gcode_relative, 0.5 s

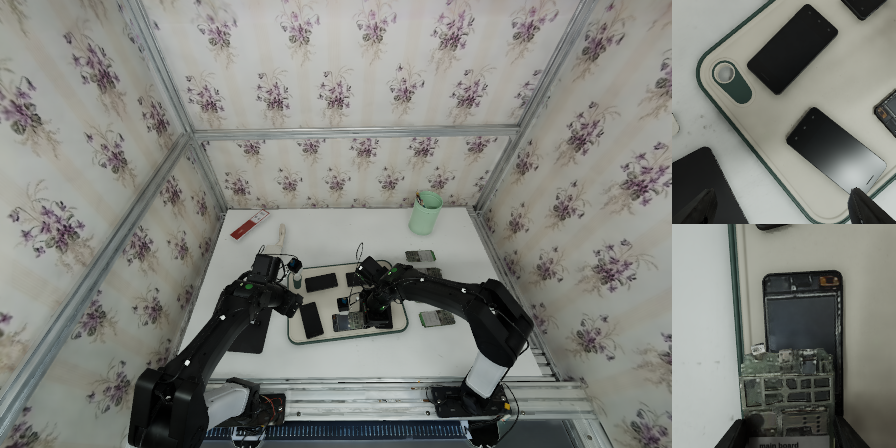R 227 -32 59, -5 32 -95, 100 7 -2, 50. L 273 199 128, 40 -28 -87, -58 -82 0, 78. Camera -123 60 899, 67 -2 -75, -4 -100 -1

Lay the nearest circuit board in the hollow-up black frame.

T1 G91 G1 X4.0 Y10.8 Z-10.6 A-0.2 B0.0 C0.7 S45.2
T2 G91 G1 X0.0 Y0.0 Z0.0 A0.0 B0.0 C0.0 S77.8
